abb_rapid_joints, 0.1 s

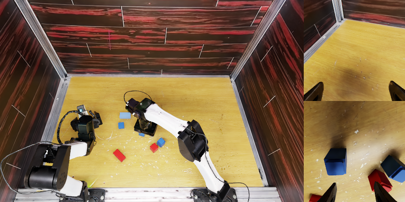R joints 46 133 117 -77 0 67, 296 15 70, -5 -5 -100, -33 -94 6, 58. L joints -5 90 25 39 -25 -10, 384 339 94, 84 35 -42, 37 -93 -2, 92. Camera -82 14 970, 54 -3 -84, -1 -100 3
T_ROB_R: MoveAbsJ [46.1,133.0,116.8,-76.6,0.3,66.8], vmax, fine, tool0;
T_ROB_R: g_MoveTo 58.0;
T_ROB_L: MoveAbsJ [-5.1,90.0,24.7,38.7,-25.1,-10.4], vmax, fine, tool0;
T_ROB_L: g_MoveTo 92.0;

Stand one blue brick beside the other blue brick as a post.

T_ROB_R: MoveAbsJ [44.5,123.5,104.1,-70.1,0.2,76.0], vmax, fine, tool0;
T_ROB_R: g_MoveTo 56.9;
T_ROB_L: MoveAbsJ [-10.9,90.1,34.8,17.7,-33.5,-26.5], vmax, fine, tool0;
T_ROB_L: g_MoveTo 85.0;
